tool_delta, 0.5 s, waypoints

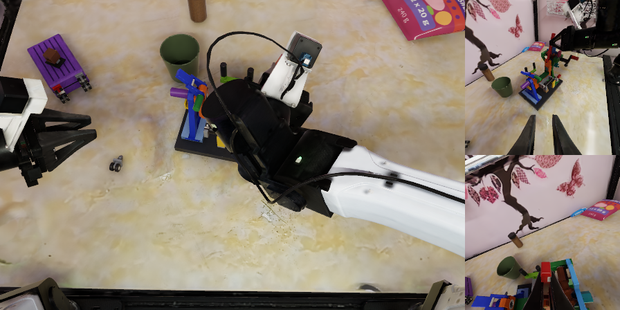R 61 484 353, 16 28 95, 93 30 -24, 8. L -216 479 254, 85 30 44, 46 0 -89, 22. Camera 712, -1 91 41, 100 1 0

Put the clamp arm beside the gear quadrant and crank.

R500501501503497500511 L500500500500500499499
